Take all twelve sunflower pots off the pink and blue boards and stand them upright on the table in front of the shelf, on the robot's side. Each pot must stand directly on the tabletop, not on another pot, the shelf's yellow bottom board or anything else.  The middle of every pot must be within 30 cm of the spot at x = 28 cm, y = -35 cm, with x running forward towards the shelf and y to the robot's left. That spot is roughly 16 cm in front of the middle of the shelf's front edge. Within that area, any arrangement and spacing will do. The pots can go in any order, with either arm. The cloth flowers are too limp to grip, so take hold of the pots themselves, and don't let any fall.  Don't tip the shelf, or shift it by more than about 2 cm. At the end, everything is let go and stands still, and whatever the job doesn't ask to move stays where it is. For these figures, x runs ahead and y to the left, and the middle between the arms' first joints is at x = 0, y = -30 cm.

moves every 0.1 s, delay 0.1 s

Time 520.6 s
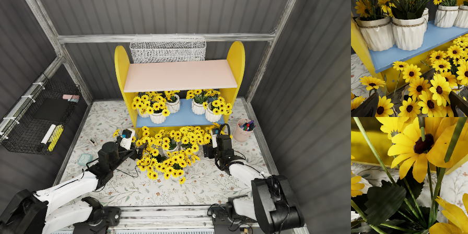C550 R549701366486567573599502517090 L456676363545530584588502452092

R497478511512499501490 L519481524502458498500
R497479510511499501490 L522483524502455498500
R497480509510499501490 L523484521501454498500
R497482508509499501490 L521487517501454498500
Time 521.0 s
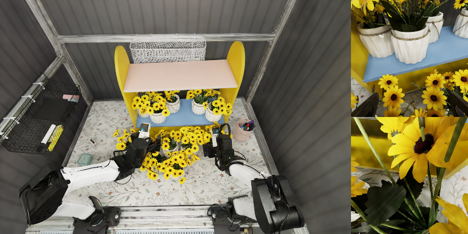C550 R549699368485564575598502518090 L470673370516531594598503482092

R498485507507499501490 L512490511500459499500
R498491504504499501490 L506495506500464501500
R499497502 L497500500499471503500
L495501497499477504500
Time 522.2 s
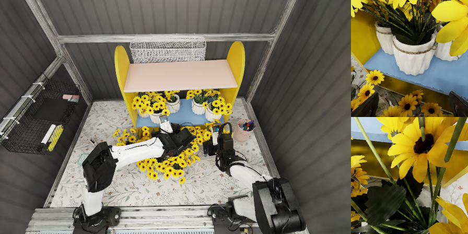C550 R548695370484559579598502519090 L482670377467535588594501535092

L498495497502498504500
L499495498502499503500
L499497498
L499498499
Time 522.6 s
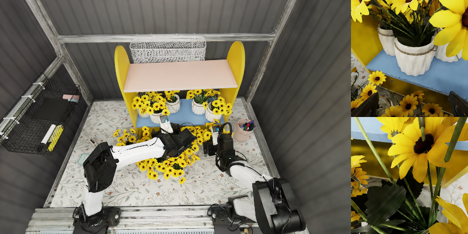C550 R548695370484559579598502519090 L482669376465533588593502536092

hold
hold
hold
hold
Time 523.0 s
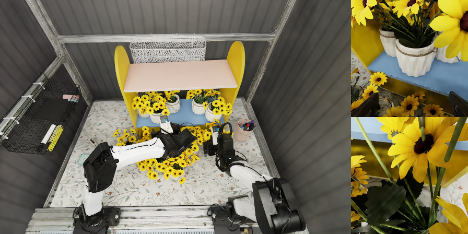C550 R548695370484559579598502519090 L482669376465532588593502537092

R500506499 L498501506497501498500
R500511500 L496502513494501497500
R500519500 L492504529486503494500
R500524499 L489504543479504491500
R500521499 L488505549477505490500
R499514501503500500490 L491511545477507492500
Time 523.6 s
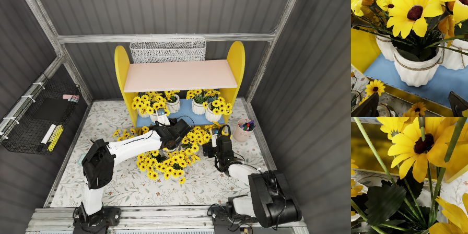C550 R548702369484562577598502519090 L478667385466542584593500538092

R499505504505500501490 L496517533481509496500
R499503504505500500490 L500518526486509498500
R499504501503500500490 L500516520490507500500
R499506499 L500512520493506500500
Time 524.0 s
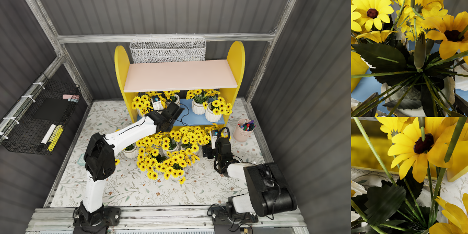C550 R548705370484559579598502519090 L475669397471556578594502534092

R500506497501500500514 L499507518496504499500
R500506496 L499504515497503498500
R500507495 L501502510498503498481
R500510493497500499500 L502502508499503498481
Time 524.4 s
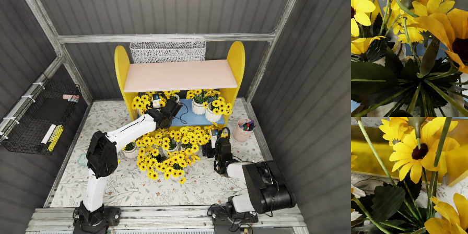C550 R548703372483555582598502519092 L474670401471557577594503533091

R501514490495500499500 L502502506499502498483
R501516489494500499500 L502503506499502498484
R501514491494501499500 L501502506499502498484
R501505491496500499500 L502502506499502498490
